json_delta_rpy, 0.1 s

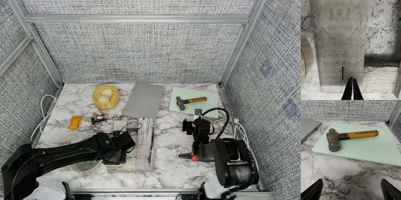R 386 -307 74, 90 -7 -42, -6 -100 5, 92. L 176 93 68, 22 0 -98, 1 -100 0, 0. Camera -131 -64 872, 64 0 -77, 0 -100 0

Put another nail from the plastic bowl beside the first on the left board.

{"left": {"position": {"x": 0.3, "y": -0.4, "z": -1.4}, "rotation": {"roll": 0.3, "pitch": 0.1, "yaw": 0.0}}}
